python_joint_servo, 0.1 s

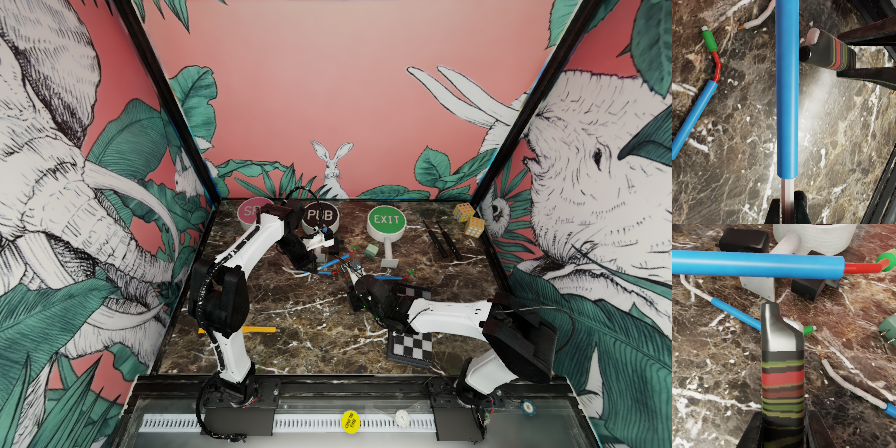R joints 56 91 42 11 21 15, 284 -1 103, 71 39 -58, 49 -87 2, 23. L joints -17 106 91 -74 27 40, 308 124 154, -13 -44 -89, -83 -45 35, 6. Camera -118 60 892, 64 -1 -77, 0 -100 1
right.servo_j([0.974, 1.580, 0.729, 0.186, 0.369, 0.254])
right.gripper.move(0.023)
left.servo_j([-0.295, 1.846, 1.585, -1.290, 0.472, 0.693])
left.gripper.move(0.006)

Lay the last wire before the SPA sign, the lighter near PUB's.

right.servo_j([1.012, 1.595, 0.751, 0.146, 0.409, 0.309])
right.gripper.move(0.019)
left.gripper.move(0.002)
